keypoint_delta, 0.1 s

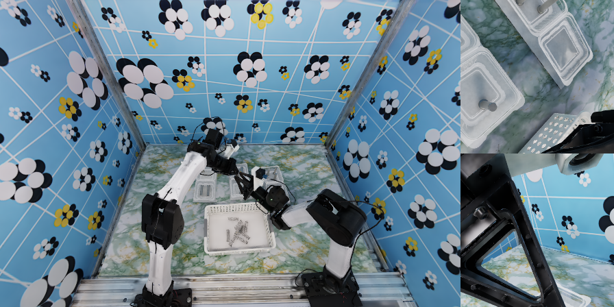R 45 679 467, -72 -12 69, 66 20 73, 30. L 29 668 484, 63 76 15, 71 -49 -51, 10. Camera 878, 1 75 66, 100 -1 0

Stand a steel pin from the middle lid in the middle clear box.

R512509492496511500503513505 L499500501494503504509494494
